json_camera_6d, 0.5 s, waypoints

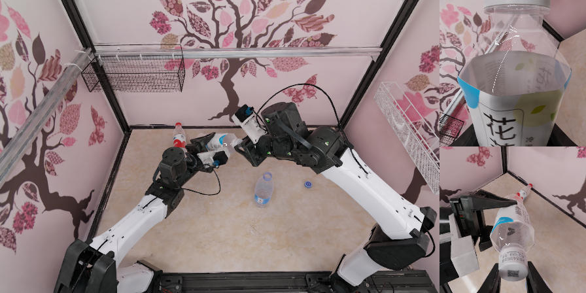R 63 -3 653, -58 -2 82, 68 -56 47, 29. L -11 -9 742, 65 -57 51, 44 82 36, 59. Camera 874, -1 -65 -76
{"right": {"position": [0.063, -0.003, 0.653], "rotation": [-0.455, -0.825, -0.336, 0.680, -0.565, 0.468], "gripper": 0.029}, "left": {"position": [-0.011, -0.009, 0.742], "rotation": [0.621, 0.008, -0.784, 0.445, 0.820, 0.361], "gripper": 0.059}}

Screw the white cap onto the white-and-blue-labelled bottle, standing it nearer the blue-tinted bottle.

{"right": {"position": [0.056, -0.005, 0.659], "rotation": [-0.074, -0.994, -0.077, 0.809, -0.105, 0.578], "gripper": 0.024}, "left": {"position": [-0.010, -0.009, 0.741], "rotation": [0.617, 0.020, -0.787, 0.437, 0.823, 0.363], "gripper": 0.019}}
